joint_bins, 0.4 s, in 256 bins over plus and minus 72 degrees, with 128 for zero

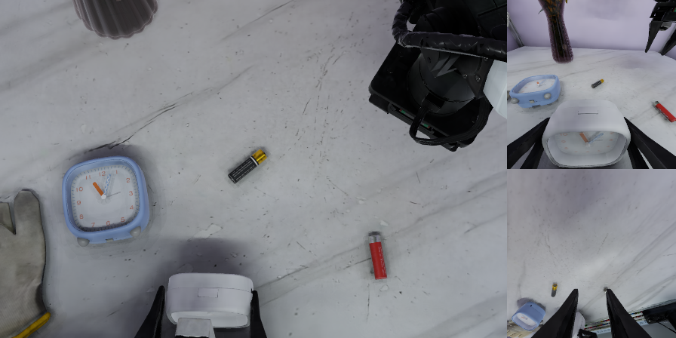R joints 23 111 96 -73 0 53, 340 -152 110, 1 1 -100, -50 -87 -1, 36. L joints -94 107 45 -38 -75 -102, 144 49 64, 96 -2 -27, -1 -100 3, 94. Camera 154 0 753, 19 1 -98, 4 -100 0

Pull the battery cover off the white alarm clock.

128 128 128 128 128 128 94 133 104 134 115 151 151 255
